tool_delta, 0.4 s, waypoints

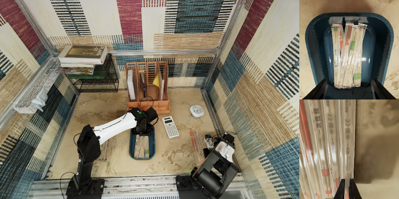R 359 896 263, -1 99 13, 100 1 4, 9. L -57 800 371, -1 100 10, 100 1 1, 69. Camera 915, -1 77 63, 100 1 0

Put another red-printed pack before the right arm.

R506499501501503499491 L500500500500500499501
